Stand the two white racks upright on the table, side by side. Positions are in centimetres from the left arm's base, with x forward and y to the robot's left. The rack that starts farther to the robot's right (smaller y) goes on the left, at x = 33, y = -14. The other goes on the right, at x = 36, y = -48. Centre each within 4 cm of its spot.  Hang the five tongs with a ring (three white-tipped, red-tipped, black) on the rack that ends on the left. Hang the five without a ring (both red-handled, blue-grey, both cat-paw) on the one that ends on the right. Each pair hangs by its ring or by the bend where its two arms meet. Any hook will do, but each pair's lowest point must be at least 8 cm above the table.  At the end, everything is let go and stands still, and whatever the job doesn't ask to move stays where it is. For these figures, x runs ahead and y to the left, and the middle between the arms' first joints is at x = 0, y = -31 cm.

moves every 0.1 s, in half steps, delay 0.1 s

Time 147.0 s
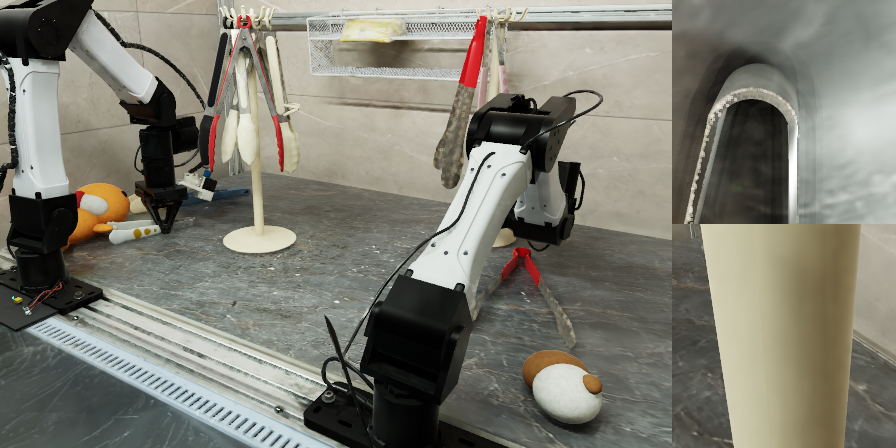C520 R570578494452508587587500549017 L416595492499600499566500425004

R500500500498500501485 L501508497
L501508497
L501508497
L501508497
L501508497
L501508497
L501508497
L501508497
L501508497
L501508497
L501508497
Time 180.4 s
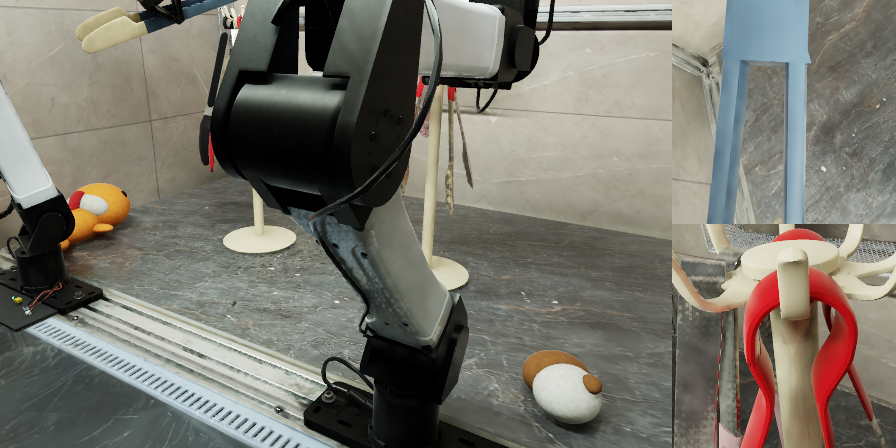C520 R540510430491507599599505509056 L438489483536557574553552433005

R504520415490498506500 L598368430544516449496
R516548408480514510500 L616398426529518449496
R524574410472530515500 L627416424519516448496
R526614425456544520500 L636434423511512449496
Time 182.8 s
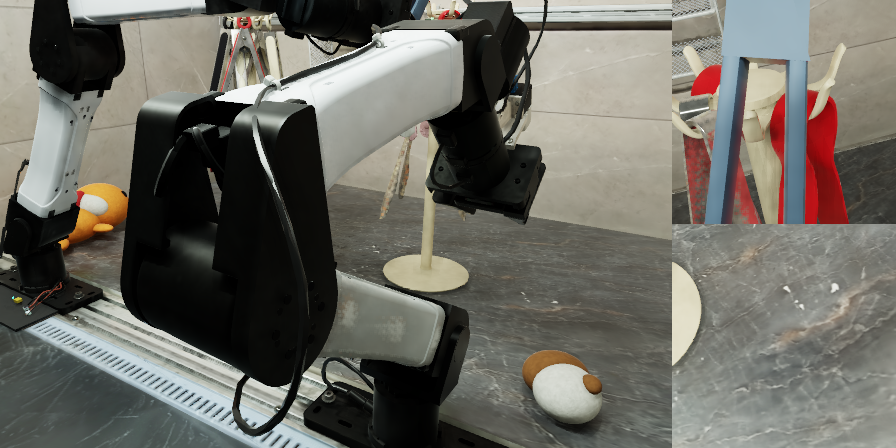C520 R549551393542570557580500440056 L527500428569513572571512430005

L523472507491498477496
L521472503492500476496
L518474503491500477496
L517474504492500479496
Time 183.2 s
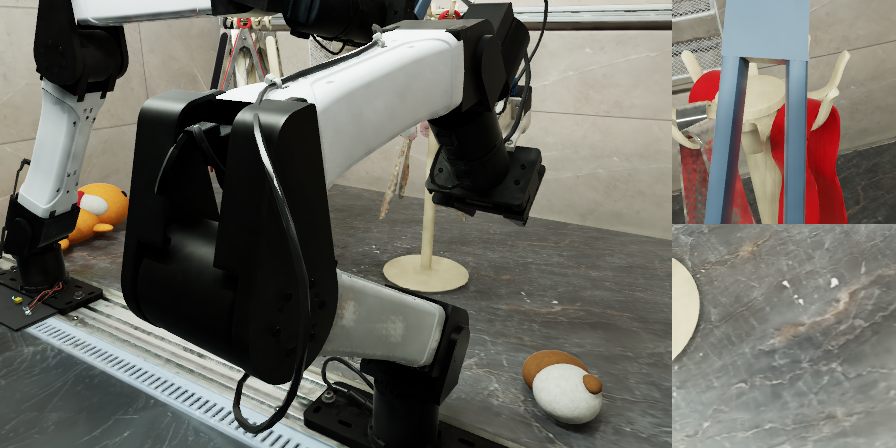C520 R549551393542571557580500440056 L528500428569512572571511430005

L517476504492500479496
L514476503493498481496
L511480503494498483496
L506482501496500486496
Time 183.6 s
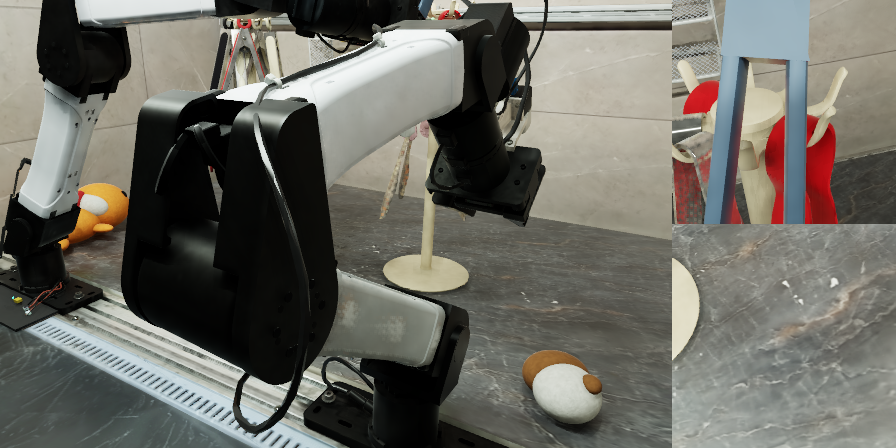C520 R549551393542571557580500440056 L529499429569510572571506430005

L503488501496500490496
L500494500
hold
hold
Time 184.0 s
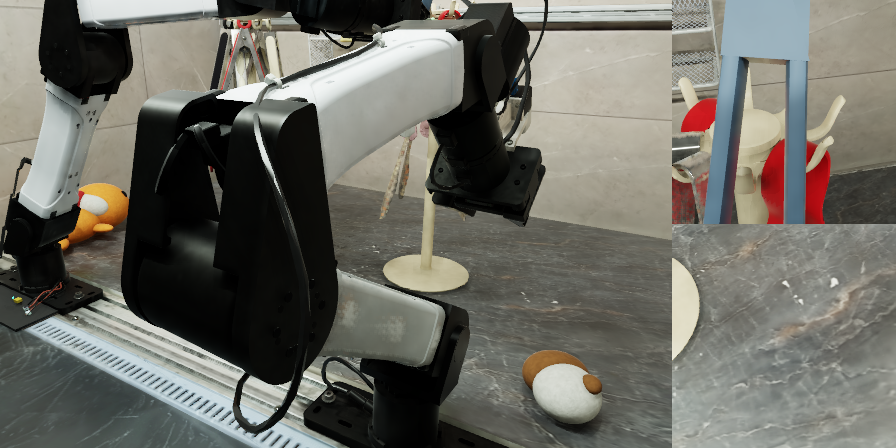C520 R549551393542571557580500440056 L530497429569508571572502430005

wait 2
L498502508
L499502517
L500506523501502502496
L502510527
L502506522504502502496
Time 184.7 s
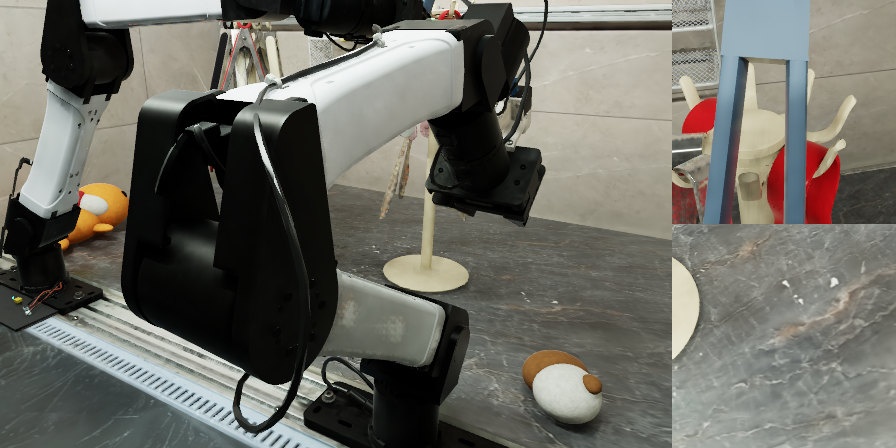C520 R549551393542571557580500440056 L531500432569509572572503430005

L501494516
L497488511
L495490508
L495496508
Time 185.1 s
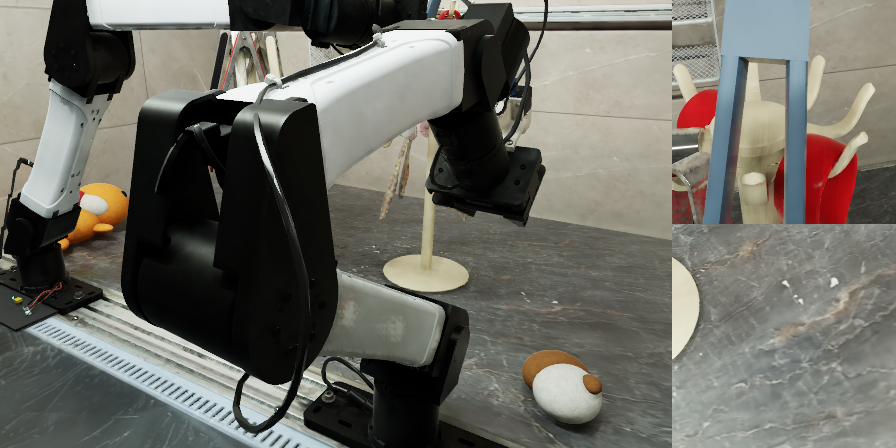C520 R549551393542571557580500440056 L533501434569509571572502430005

L495498508
L494498509
L494498509
L493496507
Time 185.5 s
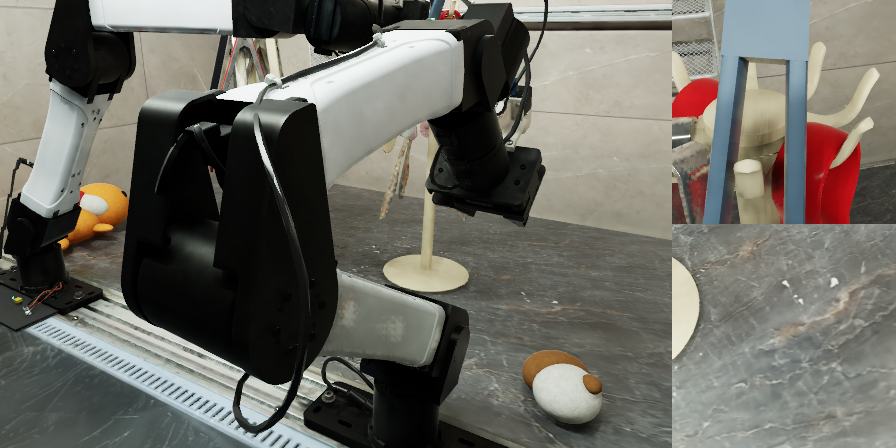C520 R549551393542571557580500440056 L533503435569509571571503430005

L491496508
L491496508
L489496509
L491494508503500505496
